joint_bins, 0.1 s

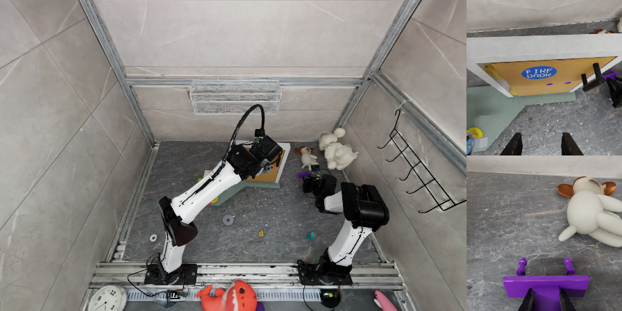R joints -9 109 33 49 -15 -7, 441 -333 47, 89 12 -44, 13 -99 0, 22. L joints -54 112 129 -69 -27 -35, 339 -35 323, 68 -18 -71, -19 -98 6, 33. Camera -120 63 901, 64 0 -77, 0 -100 0

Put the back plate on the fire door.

128 128 128 128 128 128 0 124 134 133 134 123 130 88
